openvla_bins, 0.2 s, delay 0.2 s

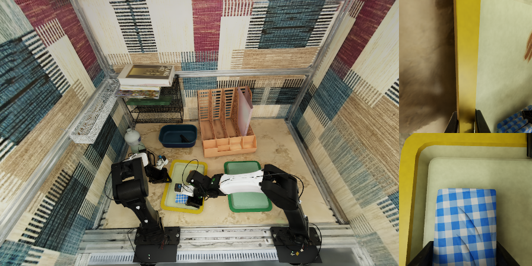R -56 327 855, -54 50 67, 11 -75 65, 59. L -171 262 922, 53 54 66, 85 -27 -46, 15. Camera 882, -3 -66 -75

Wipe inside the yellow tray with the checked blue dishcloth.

129 120 145 127 128 127 52 128 128 128 128 128 128 0
